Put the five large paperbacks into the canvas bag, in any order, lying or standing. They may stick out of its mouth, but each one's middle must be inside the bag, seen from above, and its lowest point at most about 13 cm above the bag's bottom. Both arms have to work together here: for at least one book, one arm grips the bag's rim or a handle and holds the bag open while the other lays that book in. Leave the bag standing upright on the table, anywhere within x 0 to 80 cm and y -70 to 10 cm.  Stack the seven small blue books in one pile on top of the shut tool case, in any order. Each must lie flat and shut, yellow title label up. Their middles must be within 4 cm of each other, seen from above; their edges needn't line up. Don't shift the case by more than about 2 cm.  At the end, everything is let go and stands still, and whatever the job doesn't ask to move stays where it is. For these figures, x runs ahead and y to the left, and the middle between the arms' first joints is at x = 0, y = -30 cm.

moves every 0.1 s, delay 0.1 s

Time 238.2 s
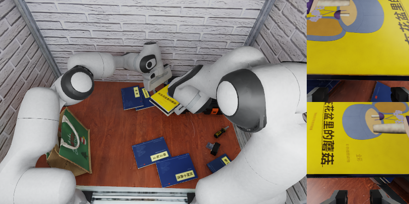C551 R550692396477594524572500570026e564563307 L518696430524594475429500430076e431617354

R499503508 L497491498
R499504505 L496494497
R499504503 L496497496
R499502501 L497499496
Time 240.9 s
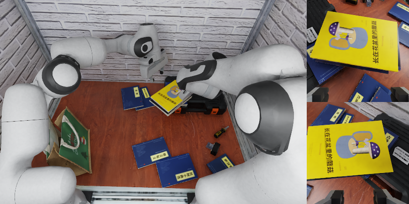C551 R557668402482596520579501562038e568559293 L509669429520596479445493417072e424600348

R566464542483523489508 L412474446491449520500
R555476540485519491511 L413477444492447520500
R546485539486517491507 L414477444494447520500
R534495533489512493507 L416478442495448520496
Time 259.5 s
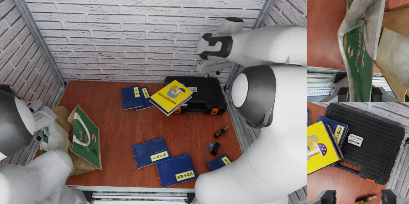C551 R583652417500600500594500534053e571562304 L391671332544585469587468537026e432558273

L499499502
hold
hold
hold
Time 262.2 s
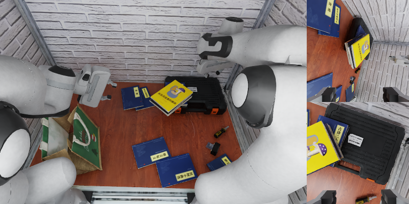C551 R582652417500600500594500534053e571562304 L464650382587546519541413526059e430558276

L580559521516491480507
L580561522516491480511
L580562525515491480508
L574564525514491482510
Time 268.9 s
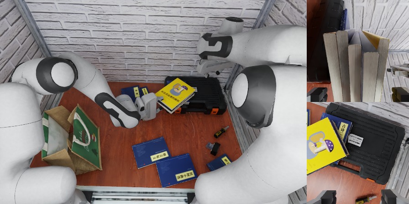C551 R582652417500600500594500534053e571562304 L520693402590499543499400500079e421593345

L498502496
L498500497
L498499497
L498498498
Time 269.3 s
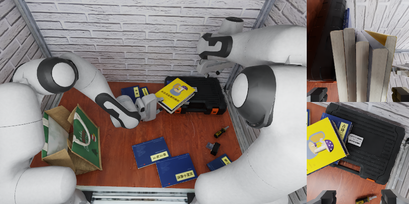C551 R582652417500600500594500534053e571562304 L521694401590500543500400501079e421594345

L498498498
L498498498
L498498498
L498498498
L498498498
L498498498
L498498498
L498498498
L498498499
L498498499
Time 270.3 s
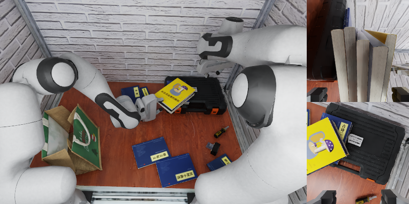C551 R582652417500600500594500534053e571562304 L521694401590500543500400500079e421594345

L499497500
L499498499
L500498499
hold
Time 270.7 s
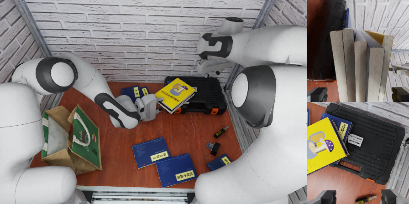C551 R582652417500600500594500534053e571562304 L520694401590501543501400500079e421594345

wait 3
L502500502
L504500504
L506500506
L508500508
L510500510
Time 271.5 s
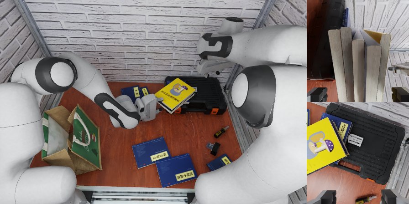C551 R582652417500600500594500534053e571562304 L520694400591501542501400500079e421593345

L511501512
L512502512
L513503512
L514504512
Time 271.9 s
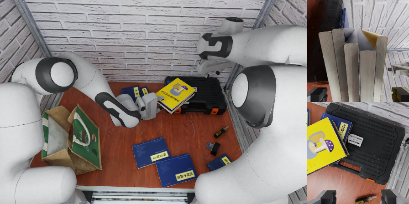C551 R582652417500600500594500534053e571562304 L521692402591500542501400499079e421593345

L514505513
L512506511
L510508510
L509508508
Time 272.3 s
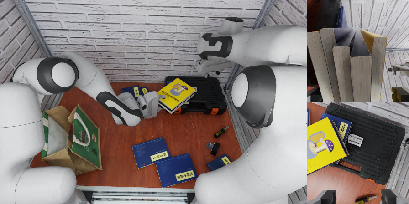C551 R582652417500600500594500534053e571562304 L523691403591500542501400498079e422593345

L508508508
L508508508
L508508508
L507508507
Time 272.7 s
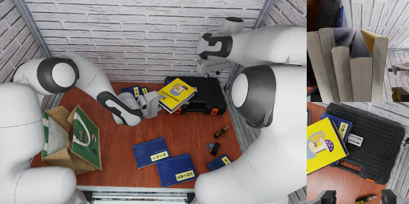C551 R582652417500600500594500534053e571562304 L523691403591501542501400499079e422593345

L505508506
L502507504
L501505502
L500503501
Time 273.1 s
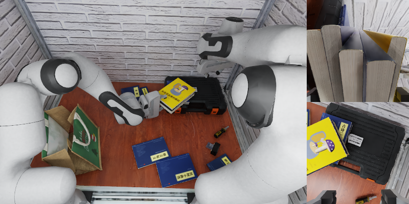C551 R582652417500600500594500534053e571562304 L525693405591500542500400500079e423596346

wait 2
L499498499
L499497499
L499498499
L499498499
L499498499
L499498499
L499498499
L499498499
L499498499
L499498499
L499498499
L499498499
L499498499500500500460
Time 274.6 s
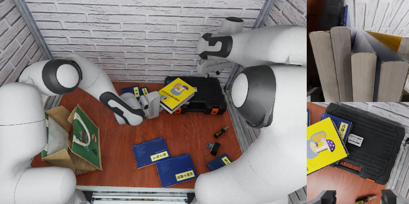C551 R582652417500600500594500534053e571562304 L525694405591500542500400500079e423597347

L499498499500500500460
L499498499500500500460
L499498499500500500460
L499498499500500500460
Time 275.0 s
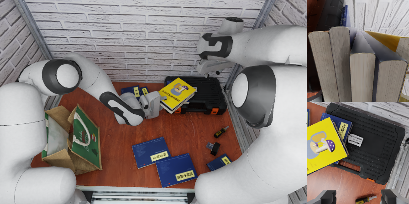C551 R582652417500600500594500534053e571562304 L525694405591500542500400500057e423596347

L499498499500500500460
L499498499
L499498499
L499498499
L499498499
L499498499
L499498499
L499498499
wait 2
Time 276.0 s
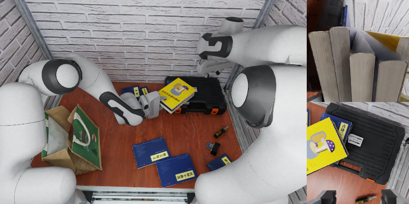C551 R582652417500600500594500534053e571562304 L525694405591501542501400500057e423596346

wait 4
L500497501
L500495501
L500487501500500498490
L500480501501500497490
L501472501503500495490
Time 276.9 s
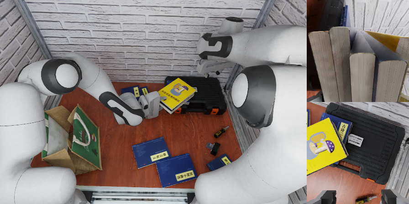C551 R582652417500600500594500534053e571562304 L525693405591501542501400500057e423595346

L502464503505500493490
L503462504506499492490
L504462505506499491490
L505467505505499491490
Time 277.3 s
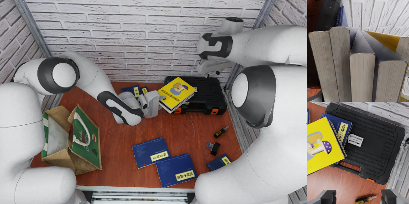C551 R582652417500600500594500534053e571562304 L524690404591500541501400499057e423593344

L505473506504499492490
L505477506504499493490
L505479507504499493490
L505479507504499493490
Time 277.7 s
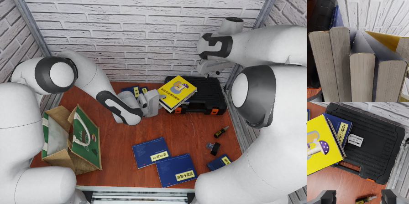C551 R582652417500600500594500534053e571562304 L524688403591499541500400497057e422591343

L505479507504499493490
L504482506503499494490
L503488505502499496490
L502494503
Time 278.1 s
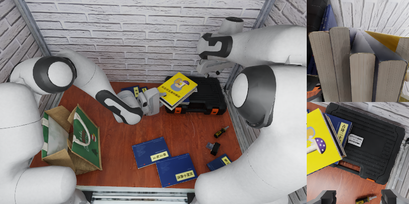C551 R582652417500600500594500534053e571562304 L525684404591493542495400495057e421591343

L501499502
L501501501
L501502501
L501502501
L500496499
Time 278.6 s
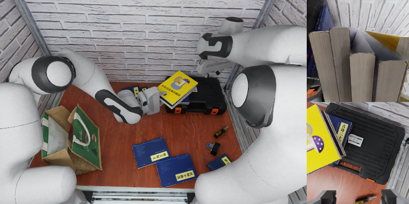C551 R582652417500600500594500534053e571562304 L525682405590492542493400495057e421591343

L498489498
L494472493
L489456489
L485441485
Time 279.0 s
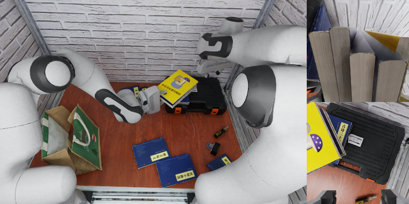C551 R582652417500600500594500534053e571562304 L525679405590490543492400494057e420589341

L483431483
L474428483496502506490
L467428484494503511490
L452436483491504516490
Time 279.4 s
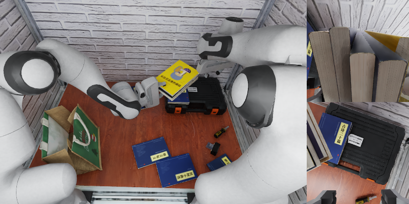C551 R582652417500600500594500534053e571562304 L522660403590489542491401493057e419576329

L439443483489504520490
R494499497500501499500 L429449481488505523490
R489499493 L424451482488504525490
R471499483 L423451484488503525490
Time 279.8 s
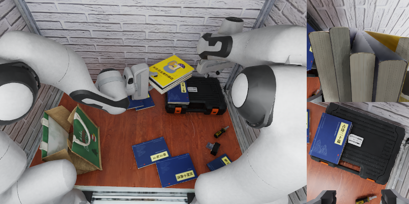C551 R582652417500600500594500535053e571562303 L508644398593508536507400503057e424561301

R455499473499502499500 L424448486488502524490
R439499461499503499500 L425444488488501522490
R430497452500503499500 L425441490489501520490
R428495447501503499500 L424443492489500520490
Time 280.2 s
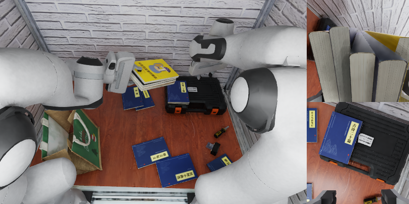C551 R570653413499600498594502535053e569561301 L488632392590536526533407514057e434559275

R429495445502503498500 L422444494489500520490
R432495445502503498500 L419448496488499520490
R433497446502504499500 L418449498488499521490
R433498448502504499500 L416452500489500521490
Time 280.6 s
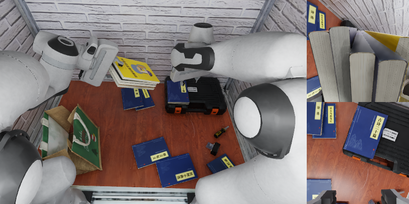C551 R550652401500600496594501534053e567559292 L470622386582556516552417521057e438561263

R433499449502504500500 L414455502489500522490
R432499450502504500500 L412460502489500522490
R433499451502504501500 L410465503488500523490
R433499451502504501500 L408472504488500523490
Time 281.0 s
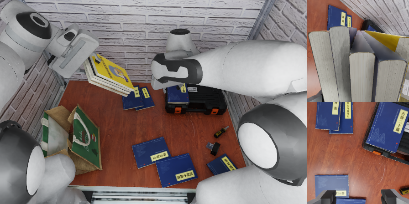C551 R525652386502600496594500533053e564558284 L444613380563577501574439528057e438560264

R434499451502504501500 L407477506488500523490
R434499452502504501500 L406482508487501522490
R434499452502504501500 L404486509487501522490
R434499453502504501500 L405487510487501522490
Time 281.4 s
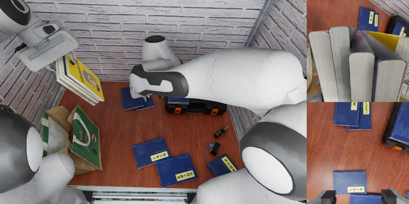C551 R504652373502600496595500532053e562558280 L421610374541590486588465531057e436559268

R433498455502504501500 L405488510488502522490
R432498457502504501500 L415488510491502519490
R429498460501504502500 L424488510493503517490
R426501464500505502500 L440489512496502513490
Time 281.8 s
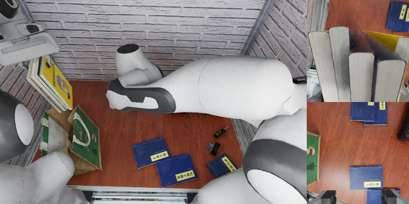C551 R484651359502600498595499532053e560558279 L399610371520594472594489531057e430558275

R423503469499505501500 L453489512497501510490
R419505476498505501500 L466489513499500507490
R417506482498505500500 L473489513501500505490
R415507490498505499500 L476489513502500504490
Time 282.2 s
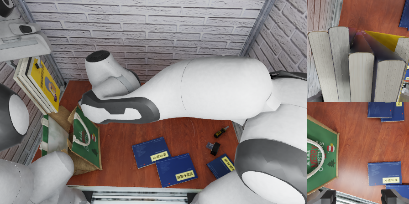C551 R462650348500600498596501529053e554559284 L391609370513593467596497529057e427557278

R414507496498506498500 L477489513502500504490
R414509500498506498500 L477490513502500504490
R414510502498506498500 L477490513502500504490
R430521503498505499500 L480491513502500503490
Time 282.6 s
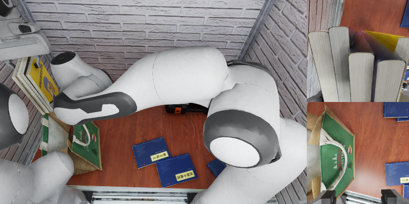C551 R442650344500600497597501526053e545563296 L390609370512594467596499529057e427557279

R445530503498504499500 L485492512
R466532503500504498500 L492495510
R481528503501503498500 L498497506
R490516502502503498500 L503499502
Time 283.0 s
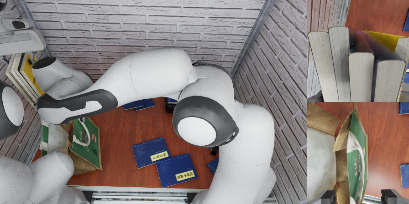C551 R424657345500600493597502524053e533573308 L384607373510594468595500530057e424557281

R494506501503502499500 L504500499
R496500500504502500500 L504500497
R496499500504502500500 L503500497
R497500499504502499500 L501500496
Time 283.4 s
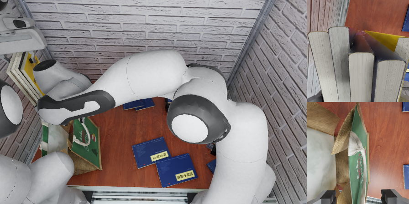C551 R423660345501600491597501523053e531575310 L384607375510594468596500529057e423557282

R497501499504502499500 L501500496
R497501498503501499500 L501500496
R498501499 L501500496
L501500496
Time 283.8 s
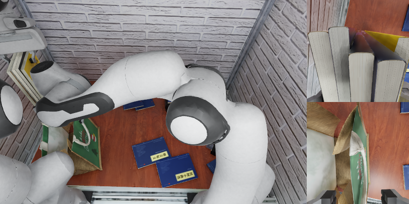C551 R422661345502600494598500522053e530576310 L384607375509594468596500528057e423557282

L501500496
R501500502 L501501497
L501501498
hold
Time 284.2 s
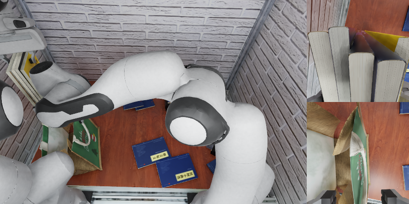C551 R422661345502600495598499521053e530576309 L385606374509594468596501529057e423557282

hold
hold
L499501502
L499500502
hold
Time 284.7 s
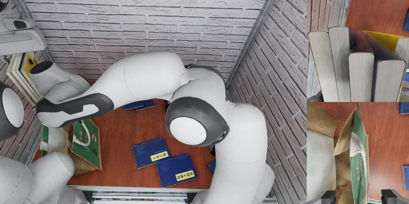C551 R422661345502600495598499521053e530576310 L385607373509594468596501529057e424557281

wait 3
R499504499
R498509499
R496517499
R495524498500501500500
R494524498
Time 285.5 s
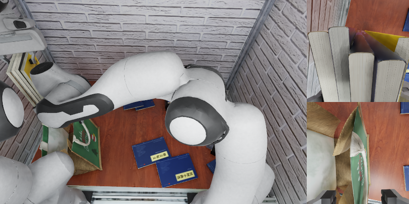C551 R421662345502600495598500522053e529576310 L385607373509594468596501529057e424557281

R495524499500501500488
R496521499500501500488
R498518500501501500495
R499516500501501500508
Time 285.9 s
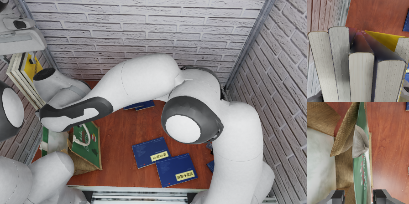C551 R420668345501600494598500522037e528578311 L385607373509594468596501529057e424557281

R499514500
R499513500501501499496
R499514500
R499513501
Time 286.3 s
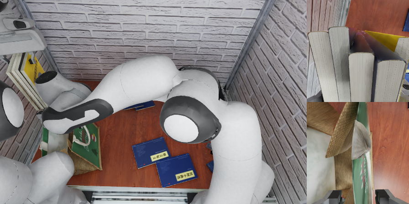C551 R420670345501600494598500522036e527579312 L384607373509594468596501529057e424557281

R499510501500501499468
R499508501500501500466
R499506501501501500481
R499505500501501500495
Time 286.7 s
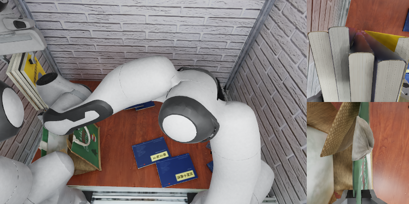C551 R420672345501600494598500522005e527579312 L384607373509594468596501529057e424557281

R499505500501501500495
R499505500501501500495
R499505500
R500504500
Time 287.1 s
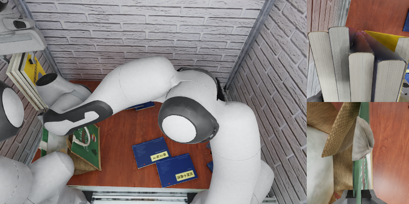C551 R420672345501600495598500522005e527579312 L384607373509594468596501529057e424557281

R500503500
R500502500
hold
R504500501498500503495
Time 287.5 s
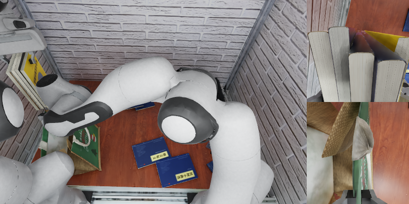C551 R420673345501600495598500521005e526579312 L384607373509594468596501529057e424557281

R508498503497500506495
R513496504496500510495
R520492504495500513495
R526488504494499514495
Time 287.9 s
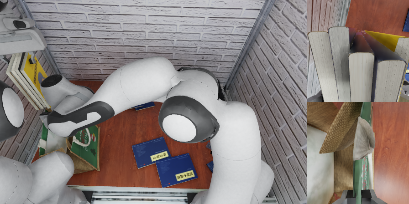C551 R420674346495600495598506519006e528578312 L384607374509594468596501529057e424557281

R530487503494497514495
R526488501496497510495
R524490500497497509495
R521492499497497508495
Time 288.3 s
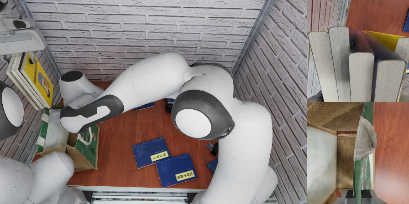C551 R425673348483598491597519518006e534574312 L384607374509594468596501529057e424557281

R520493499497496507495
R519493499497496507495
R516494498497497505495
R515494498497497505495
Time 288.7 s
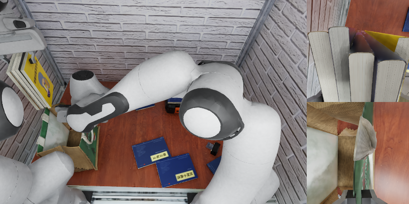C551 R429672349476597489595525517006e538572311 L384607374509594468596501529057e424557281

R515494498497497505495
R516494499498497505495
R514494499498497504495
R511494498499497503495
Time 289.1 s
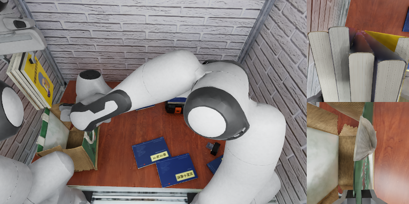C551 R431672349472595487594529517006e540571310 L385607374509594468596501529057e424557281

R509494497499497502495
R508494497499497502495
R508494498499497502495
R507494498499497502495
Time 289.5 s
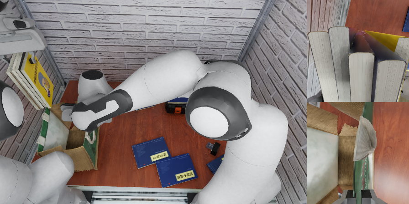C551 R432672349471595487594531517006e541570310 L385607374509594468596501529057e424557281

R506495498499497501495
R504496498
R502498498
R501499498
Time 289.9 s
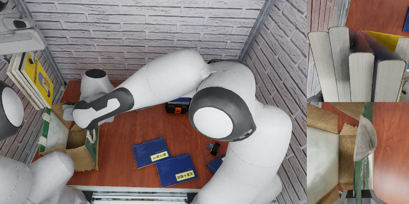C551 R434671349470594486593532518006e542569309 L385607374509594468596501529057e424557281

hold
hold
hold
hold
hold
